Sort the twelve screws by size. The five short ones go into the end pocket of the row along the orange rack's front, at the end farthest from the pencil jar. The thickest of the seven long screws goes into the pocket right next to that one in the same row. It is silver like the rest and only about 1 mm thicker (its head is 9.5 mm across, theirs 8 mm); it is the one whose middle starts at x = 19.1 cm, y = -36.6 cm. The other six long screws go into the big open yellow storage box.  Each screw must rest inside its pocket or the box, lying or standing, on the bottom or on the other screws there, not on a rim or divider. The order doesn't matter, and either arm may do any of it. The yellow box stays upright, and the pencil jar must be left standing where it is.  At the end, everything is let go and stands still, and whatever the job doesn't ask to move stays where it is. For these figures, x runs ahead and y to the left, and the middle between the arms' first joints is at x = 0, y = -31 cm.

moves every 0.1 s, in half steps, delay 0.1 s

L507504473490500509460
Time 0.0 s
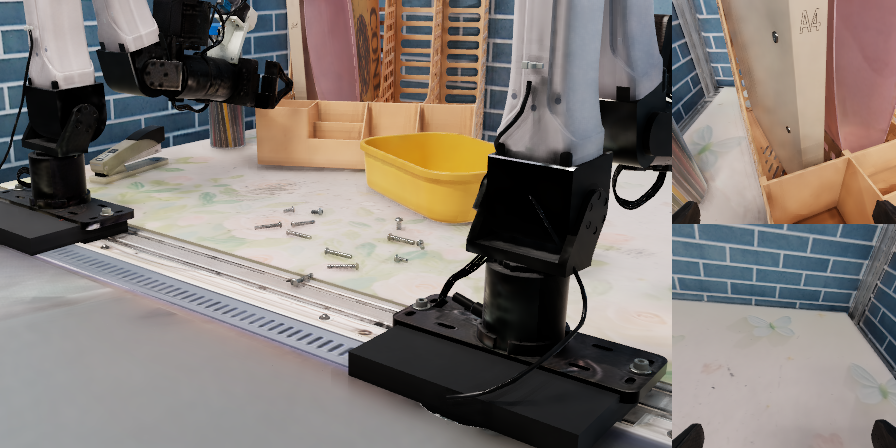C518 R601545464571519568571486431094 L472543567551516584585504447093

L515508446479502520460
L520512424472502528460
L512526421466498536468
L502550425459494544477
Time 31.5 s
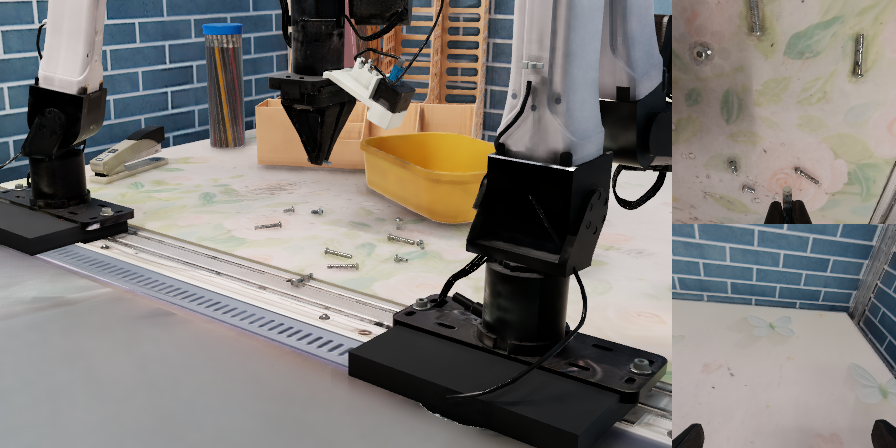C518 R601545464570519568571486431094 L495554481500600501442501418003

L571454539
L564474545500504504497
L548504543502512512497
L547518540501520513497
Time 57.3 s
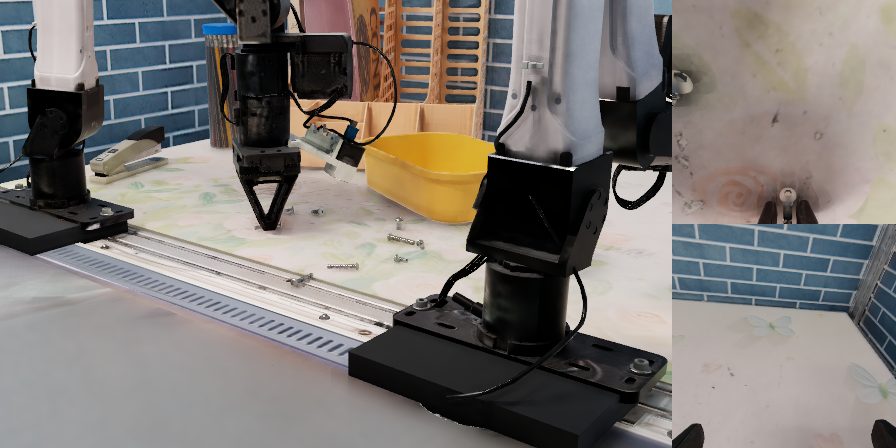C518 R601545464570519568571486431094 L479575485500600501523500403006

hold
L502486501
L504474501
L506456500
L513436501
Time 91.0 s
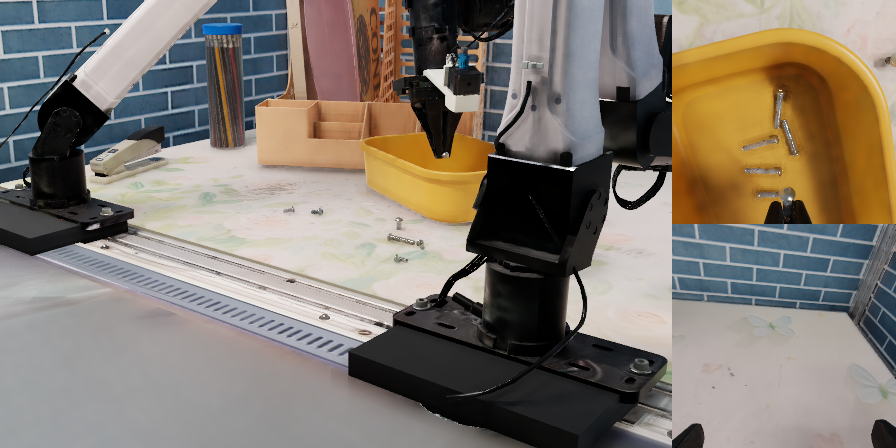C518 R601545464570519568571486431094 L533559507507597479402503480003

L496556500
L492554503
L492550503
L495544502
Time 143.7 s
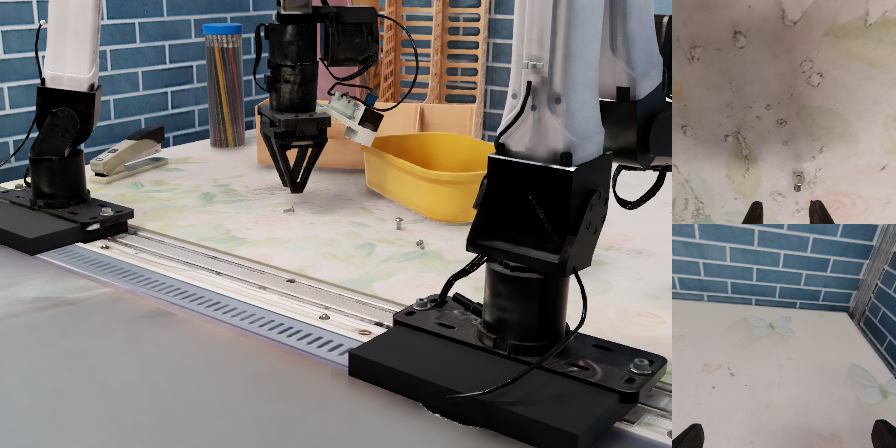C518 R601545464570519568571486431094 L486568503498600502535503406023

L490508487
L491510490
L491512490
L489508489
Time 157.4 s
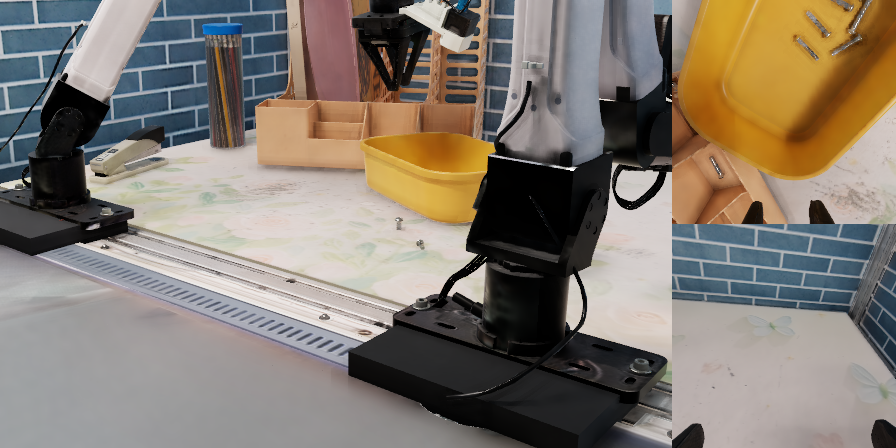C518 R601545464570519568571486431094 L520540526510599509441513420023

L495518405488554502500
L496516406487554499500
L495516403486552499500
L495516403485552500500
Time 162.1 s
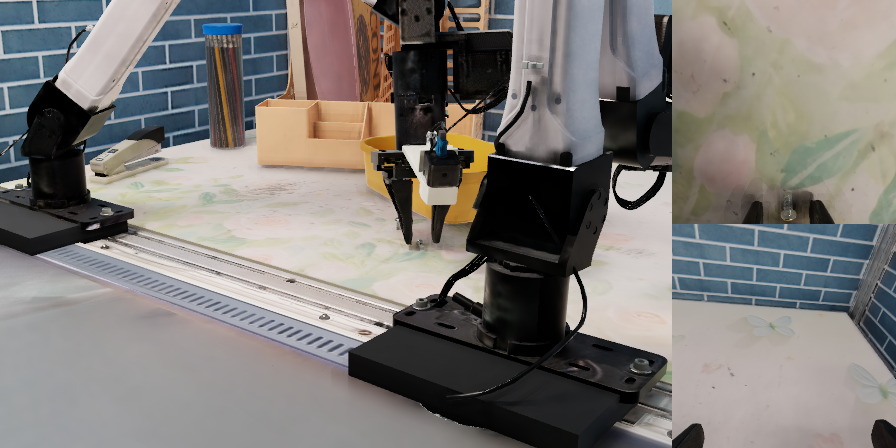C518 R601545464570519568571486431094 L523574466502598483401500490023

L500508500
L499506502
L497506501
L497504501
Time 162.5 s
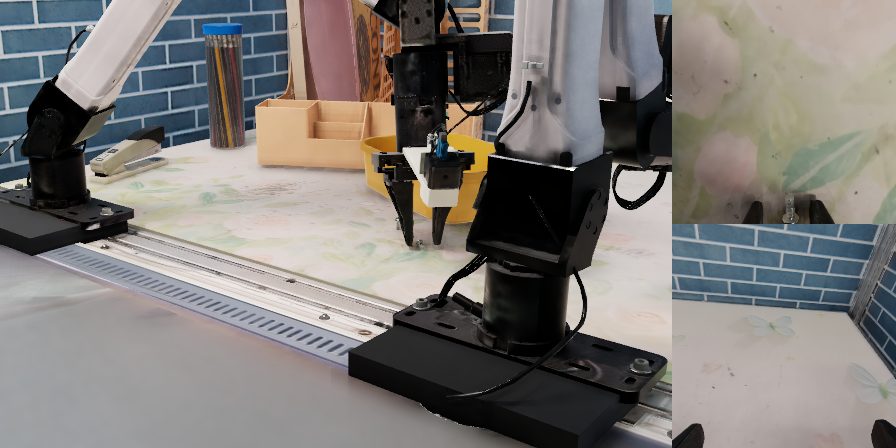C518 R601545464570519568571486431094 L523574466502598483401500490023

hold
hold
hold
L502500501503500499476
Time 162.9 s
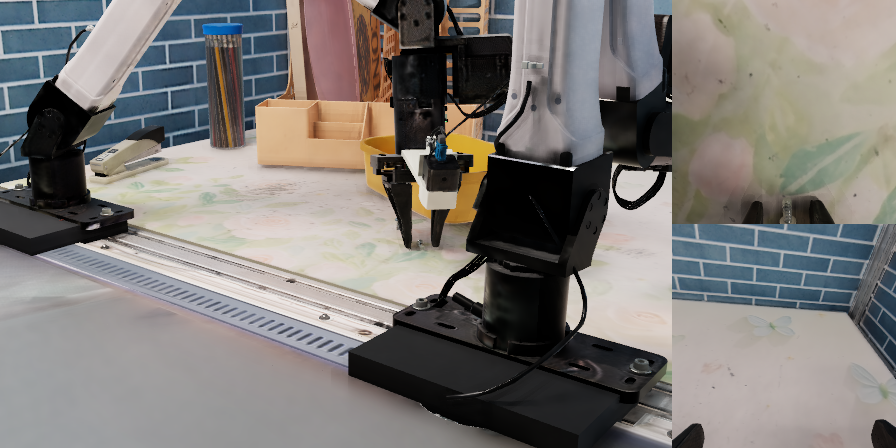C518 R601545464570519568571486431094 L523575466502598483401500490023

L500500500503500499476
L500500500503500499491
L501500503503500499493
L499482508503498499493
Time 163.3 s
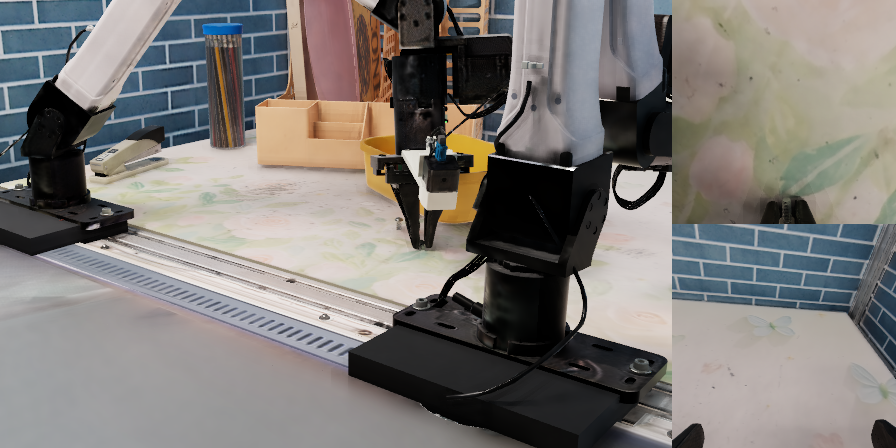C518 R601545464570519568571486431094 L523575466502598483401500490007

L497466512503496499493
L495440517503494499493
L492416525504492500493
L494378543505484498493
L501346556507476492493
L503370553506480491493
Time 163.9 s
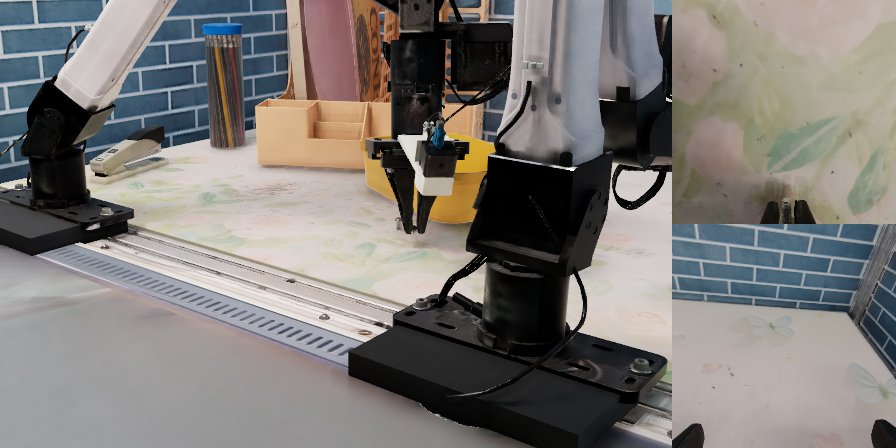C518 R601545464570519568571486431094 L521568468500599485401498487007

L499410540504486495493
L490454524504492500493
L490474515
L496474511
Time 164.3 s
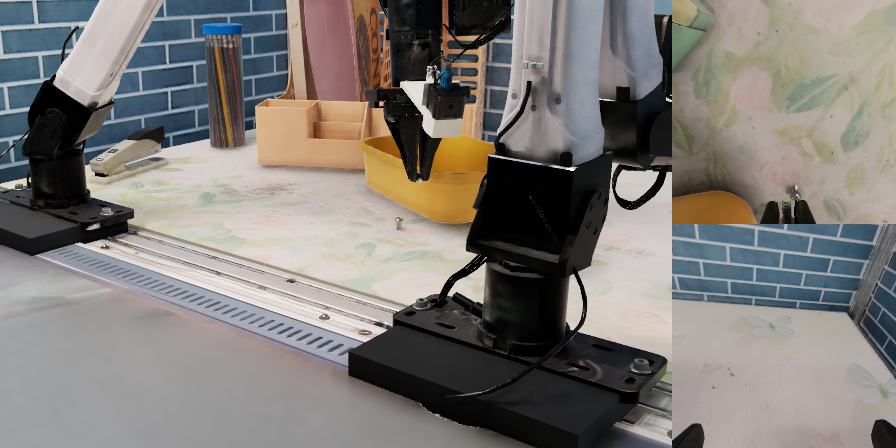C518 R601545464570519568571486431094 L522557472503599486402500480007

L500474511
L502474507
L504476506
L507478505498500493493
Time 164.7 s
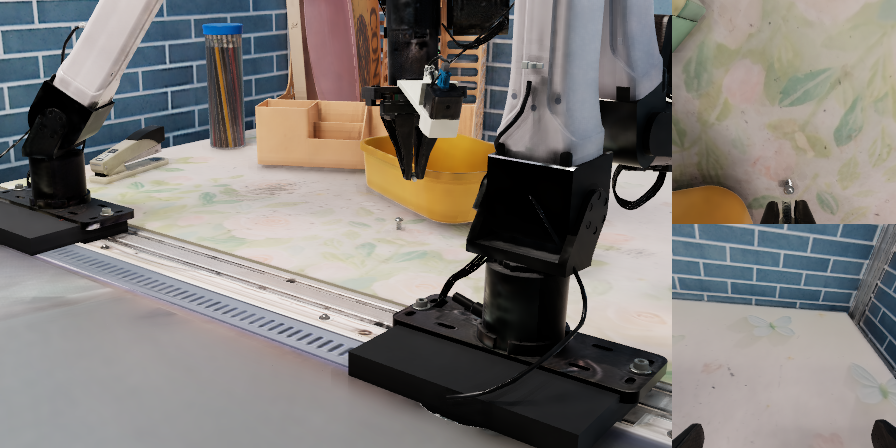C518 R601545464570519568571486431094 L521557473501599487402499479007

L506484502
L506494502
hold
hold
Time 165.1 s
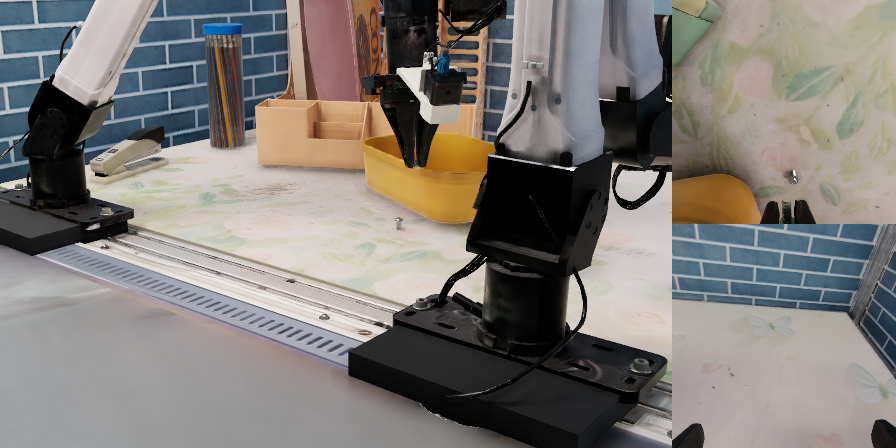C518 R601545464570519568571486431094 L522554474504599487402501479007

hold
hold
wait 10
L504500527
L512498556
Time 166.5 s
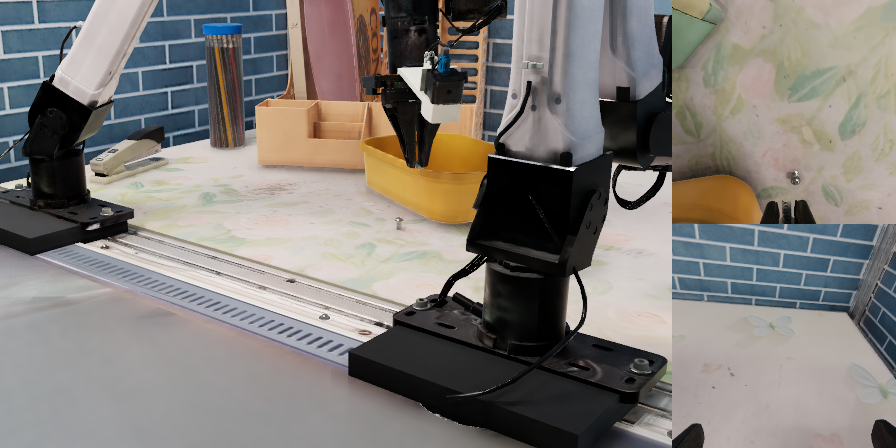C518 R601545464570519568571486431094 L522554474505599487402502479007

L520494581504488501493
L520496590507476503493
L514504585510466506493
L508510583512460507493
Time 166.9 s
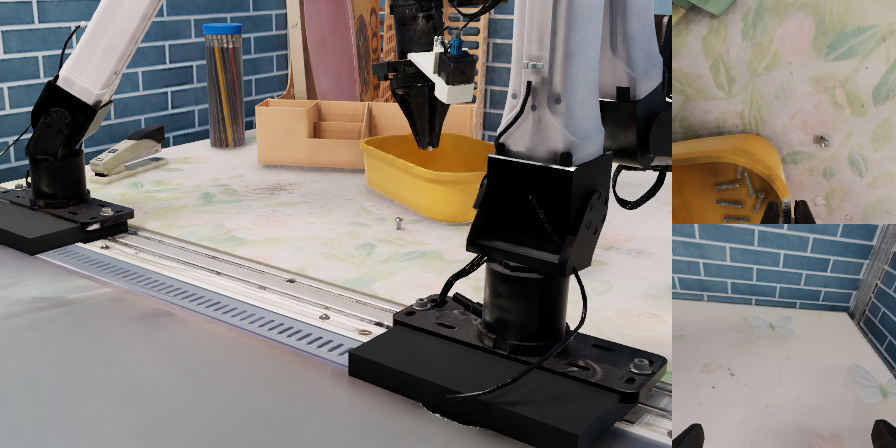C518 R601545464570519568571486431094 L527551486509599487404505471007

L508510587514454508493
L511508592515448506493
L514506596514446503493
L512506595514444501493
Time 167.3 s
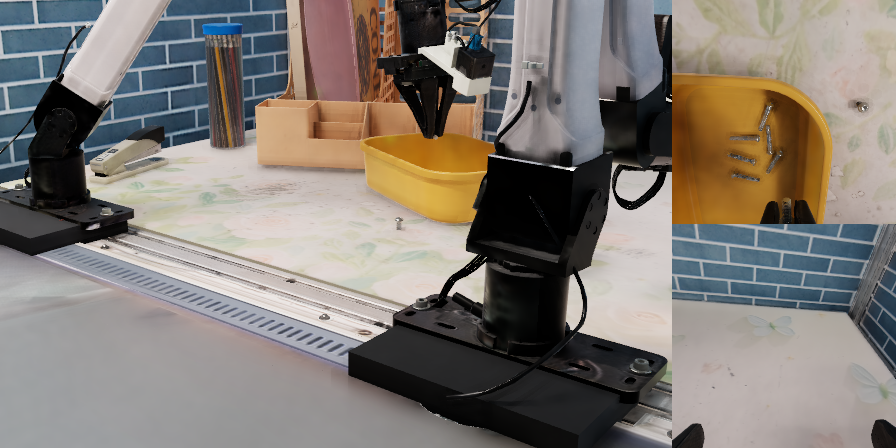C518 R601545464570519568571486431094 L529550499512599493413507452007

L512506595513444501493
L516504595513444499493
L518504595514444497493
L518506595512444496493
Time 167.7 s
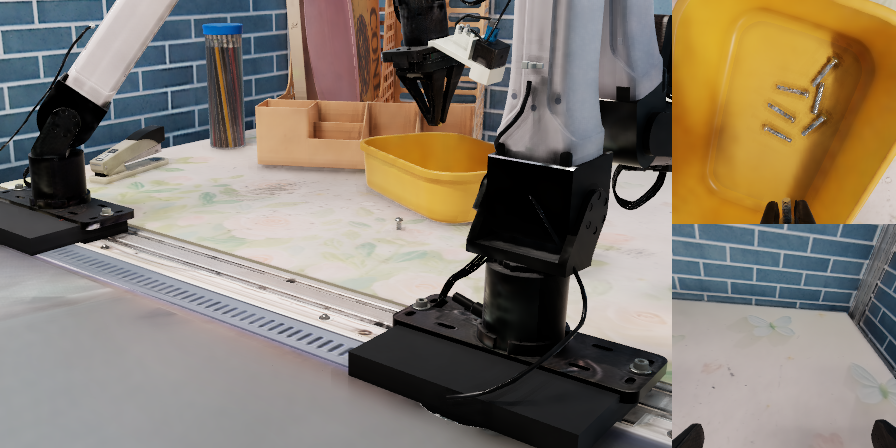C518 R601545464570519568571486431094 L532548514516599501429512431007

L518508595510444496493
L520508596511444494493
L520512596511444494493
L519514594509444493493
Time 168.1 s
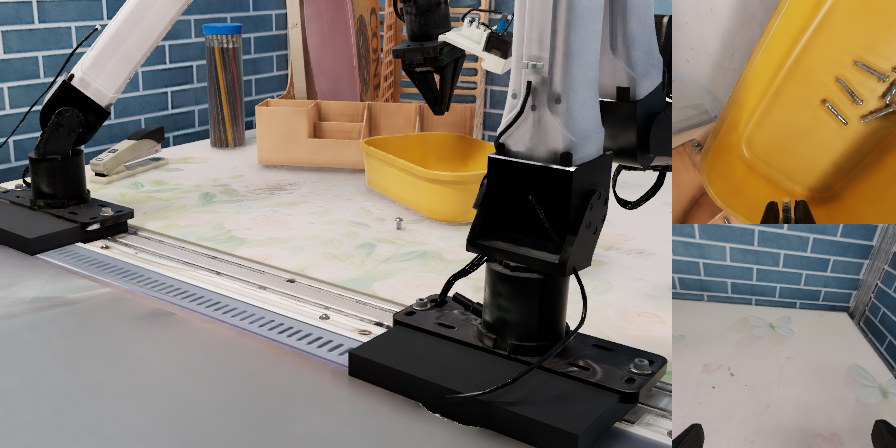C518 R601545464570519568571486431094 L535548528519598508449517415007

L521518594508444490493
L523522595509444488493
L524532596507460492493
L526540592508474497493
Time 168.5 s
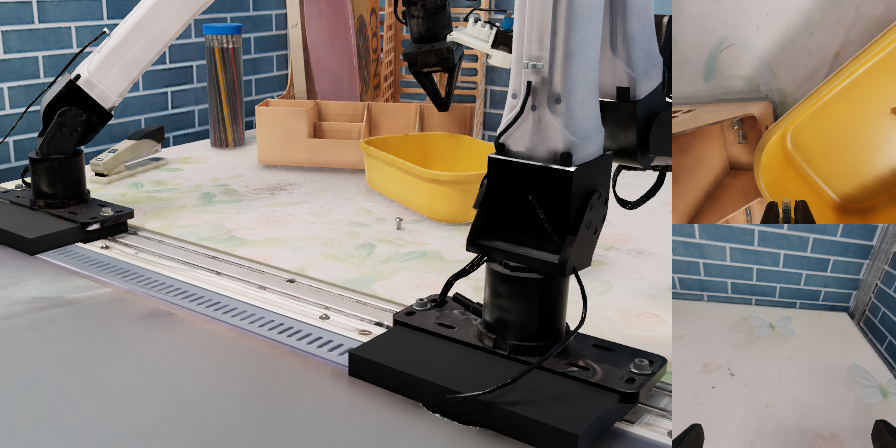C518 R601545464570519568571486431094 L538549541521597515473520406007

L520534564506486500493
L508544546505492504493
L502548533504496506493
L505546532505496504493
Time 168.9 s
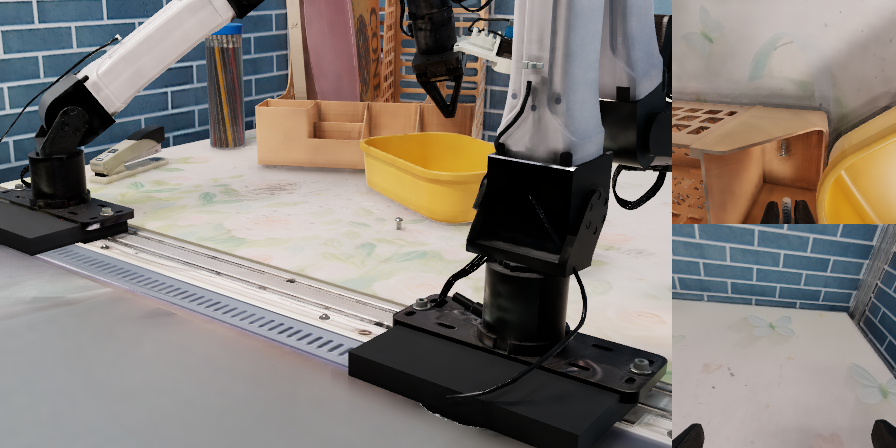C518 R601545464570519568571486431094 L541553552523596517481522404007

L509550527505498504493
L509546525506498502493
L509538521506498500493
L510532517506498500493
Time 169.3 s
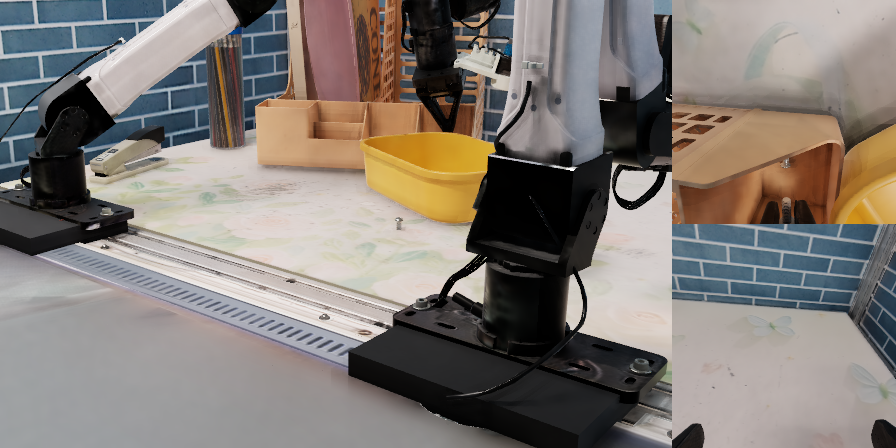C518 R601545464570519568571486431094 L541559554521596517481521404007

L505536515506498502493
L503540514505498504493
L501546513505498504493
L499548513504498506493
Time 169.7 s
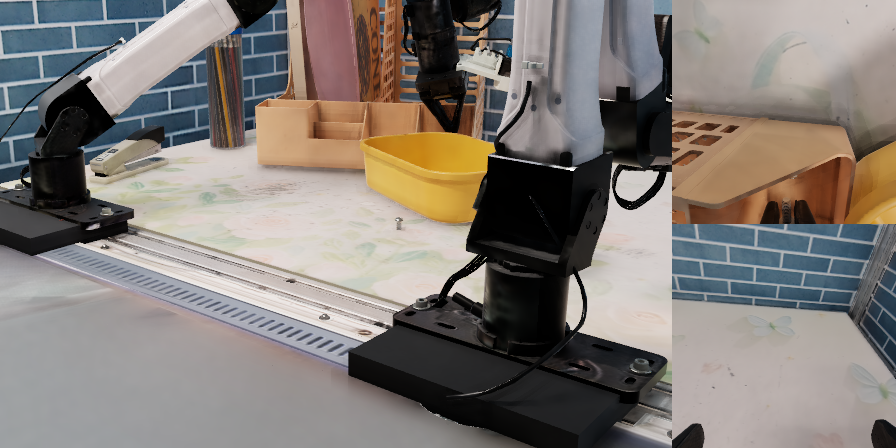C518 R601545464570519568571486431094 L543560555523596518481522404007

L497544512504498506493
L497532512505498504493
L497528512505498504493
L496526509505498504493
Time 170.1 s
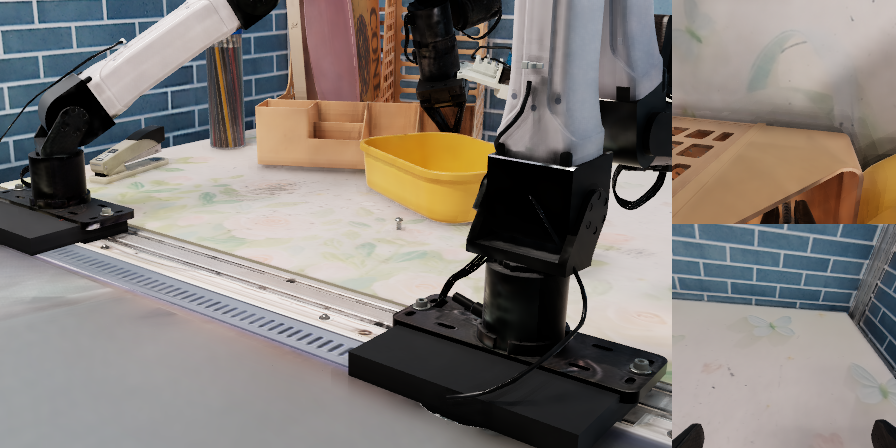C518 R601545464570519568571486431094 L543563555522596518481522404007

L498520510505498504493
L496520509505498504493
L497516507505498504493
L496516505
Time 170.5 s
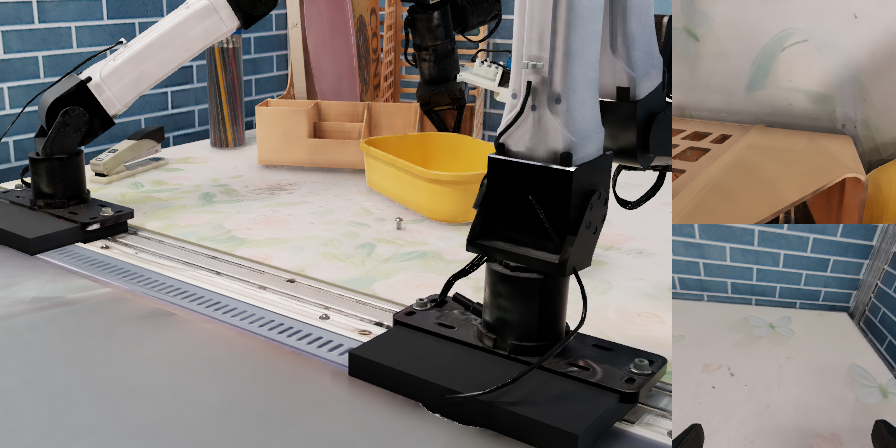C518 R601545464570519568571486431094 L543564555522596518481523404007

L497514503
L497510501
L500504500
hold
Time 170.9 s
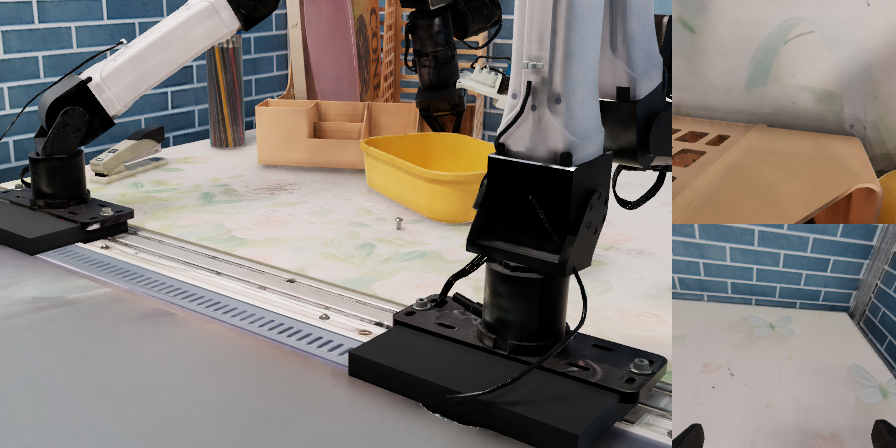C518 R601545464570519568571486431094 L542566556521596520481524405007

hold
L501496498
L501496498
L501496498
L501496498
L501496498
L501496498
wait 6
L501496498498500499514
L500496500498500499509
L496482499500500500507
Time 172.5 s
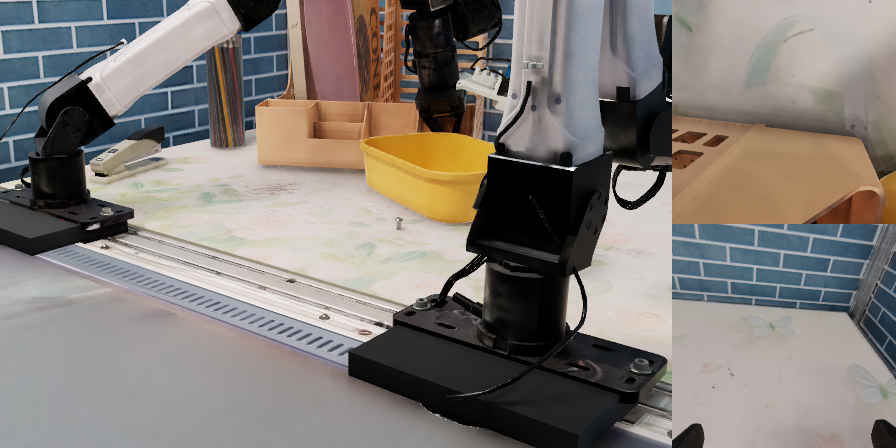C518 R601545464570519568571486431094 L542566556520596520481524405013

L494466500
L489438500
L486414499
L475384492501500496508
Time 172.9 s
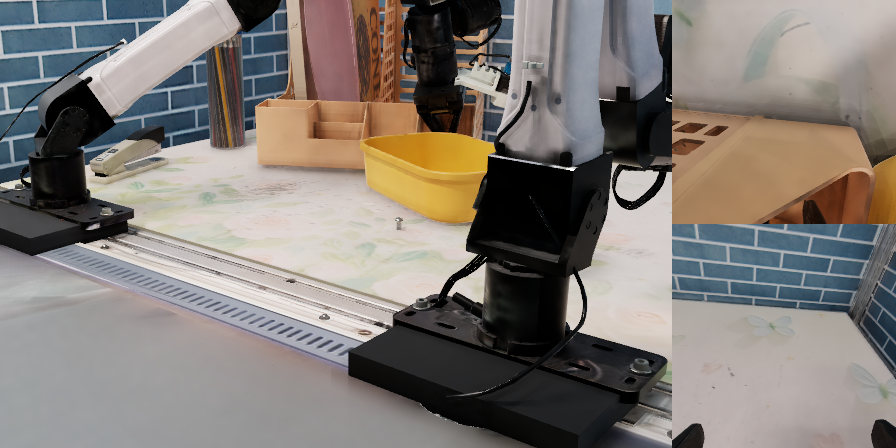C518 R601545464570519568571486431094 L541563556519596519481523405016

L461364484501500498508
L450356469501500498505
L443352458
L440382444
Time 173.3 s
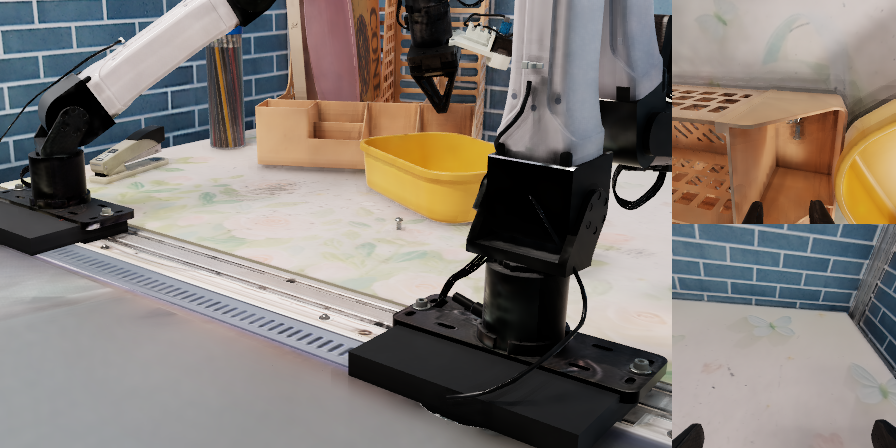C518 R601545464570519568571486431094 L538548554520596520481524405023

L443416437
L452460421497502501500
L465484415497506501500
L475500417499510497500
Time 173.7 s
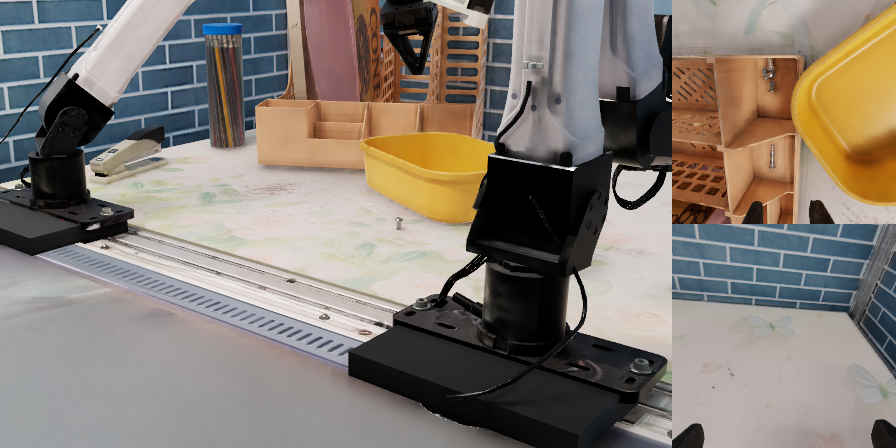C518 R601545464570519568571486431094 L527536544518597518479521405023

L482500420498510493500
L485504423500510489500
L489506425501510487500
L492510424499512487500
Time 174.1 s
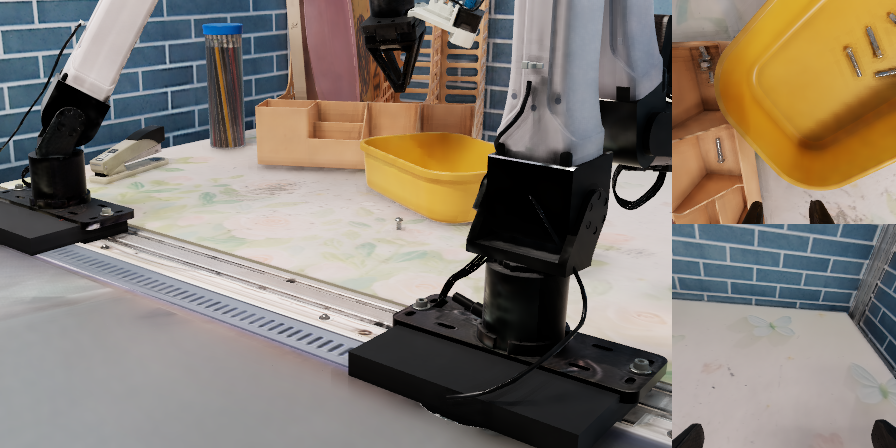C518 R601545464570519568571486431094 L521541531515598515471518406023

L494512422499512487500
L495512421496512488500
L495510416496512488500
L493508413496512488500
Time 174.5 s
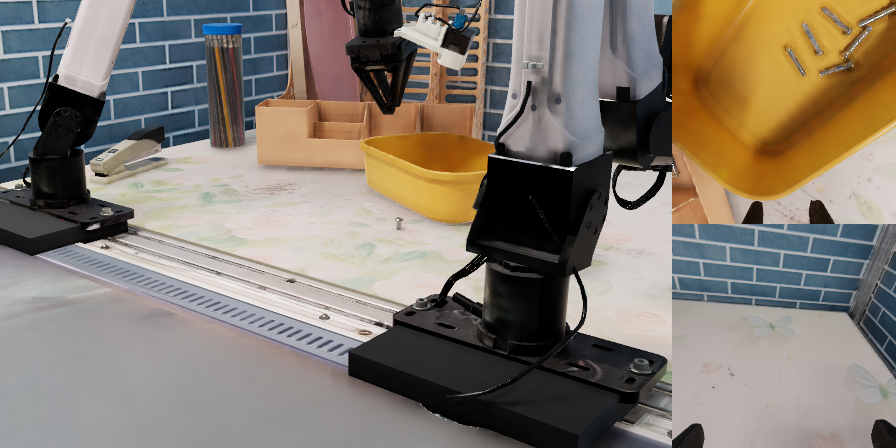C518 R601545464570519568571486431094 L517546518515598513464518408023

L492508413494512489500
L494510412494510489500
L496512412493510491500
L500520414493510491500
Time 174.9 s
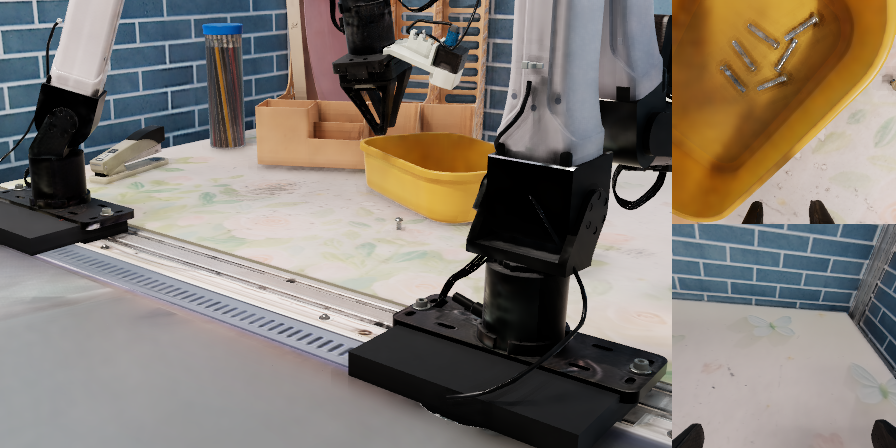C518 R601545464570519568571486431094 L515550505517598510456516412023

L502526415493510491500
L507534423493508491500
L514536432493508491500
L517526451493504491500
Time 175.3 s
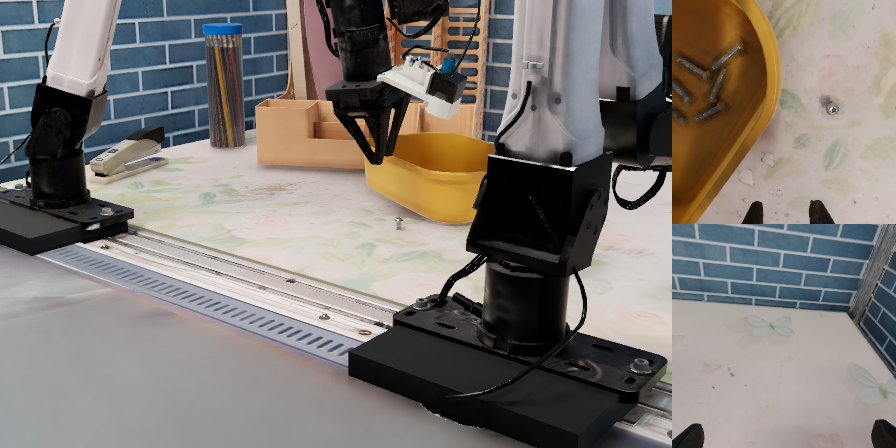C518 R601545464570519568571486431094 L513557492518598507450515415023

L519530462494500493500
L516538470495498496500
L512546470
L507544473
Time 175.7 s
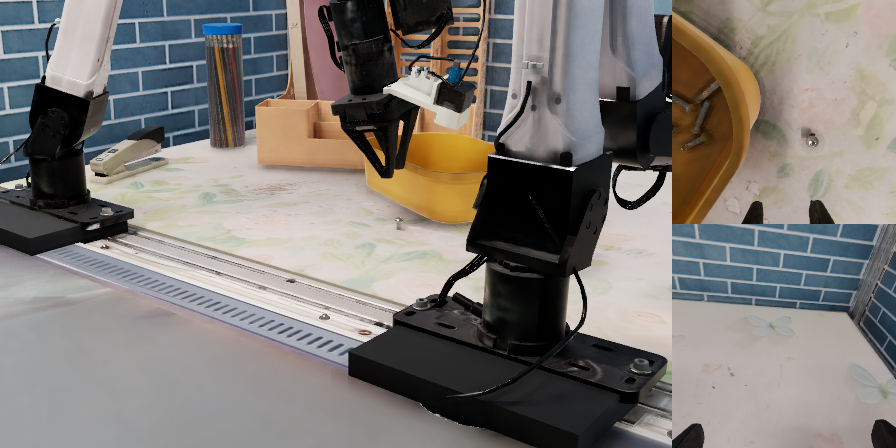C518 R601545464570519568571486431094 L516560487522597505449516415023

L507534477
L506528481
L503528488
L499530491
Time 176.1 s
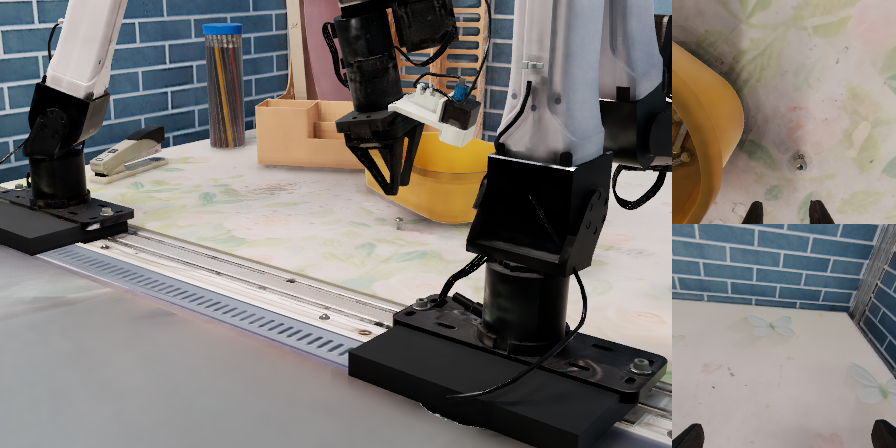C518 R601545464570519568571486431094 L517563485522597505449516415023

L497532492
L497532492
L498524493
L498520493
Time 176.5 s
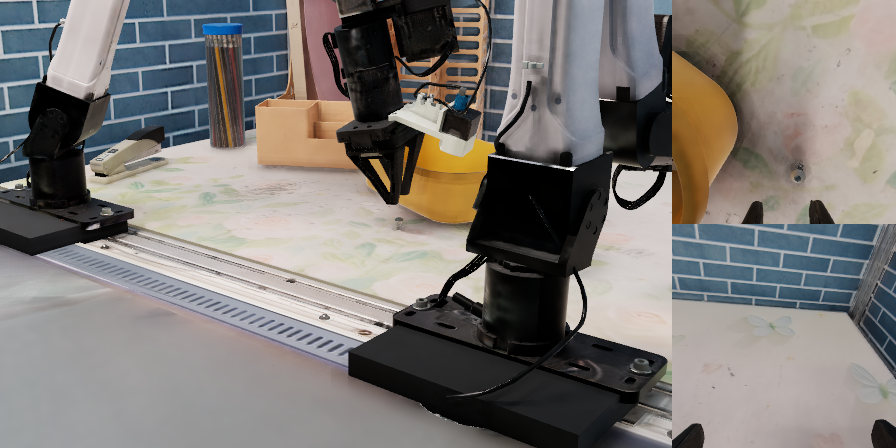C518 R601545464570519568571486431094 L518566484522597505449516415023

L498514493
L497514492
L494514493
L494514493
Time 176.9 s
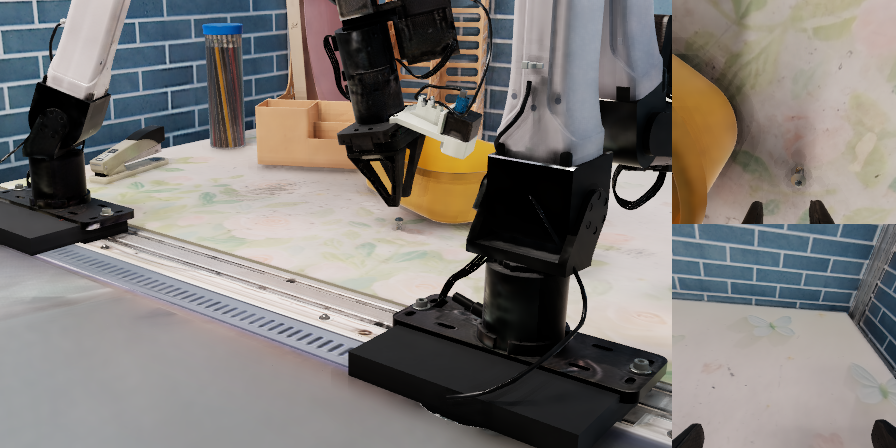C518 R601545464570519568571486431094 L518567484522597505450516415023

L494512493
L498508495
L499504497
hold
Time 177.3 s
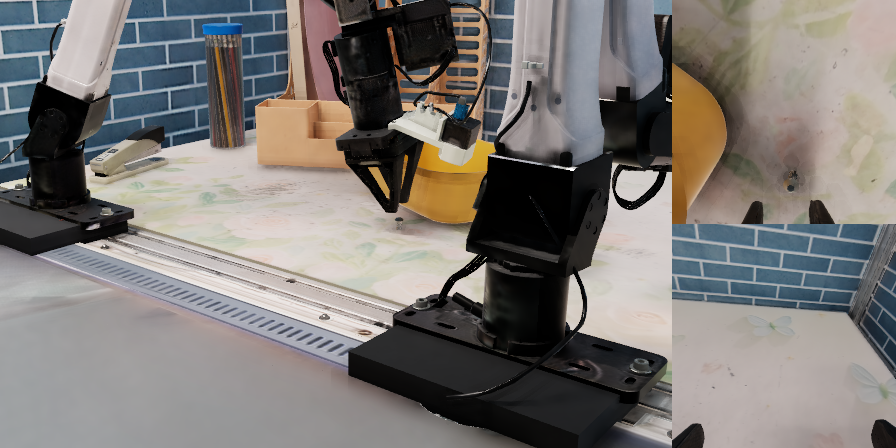C518 R601545464570519568571486431094 L517568484521598505450515415023

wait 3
L503508499
L503514499
L503520499
L502522501
